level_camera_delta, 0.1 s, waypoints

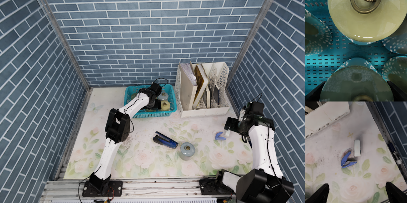R 439 710 375, 17 91 37, 91 0 -41, 90. L -32 812 609, -2 92 38, 100 1 2, 89. Camera 883, -1 78 63, 100 2 0

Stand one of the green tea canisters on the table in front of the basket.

R500500500500500500500 L500490499501501500477
